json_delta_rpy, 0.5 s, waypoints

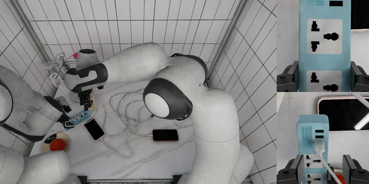R 383 255 172, -23 26 -94, -78 -62 2, 42. L 329 349 79, 15 -20 -97, -79 -61 1, 48. Camera -111 -49 892, 63 0 -78, -1 -100 -1

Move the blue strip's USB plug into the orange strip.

{"right": {"position": {"x": -9.5, "y": 17.9, "z": -59.2}, "rotation": {"roll": 0.6, "pitch": -1.4, "yaw": -0.5}}, "left": {"position": {"x": 2.7, "y": -0.1, "z": 0.0}, "rotation": {"roll": 0.0, "pitch": -0.1, "yaw": 0.2}, "grip": 0.09}}
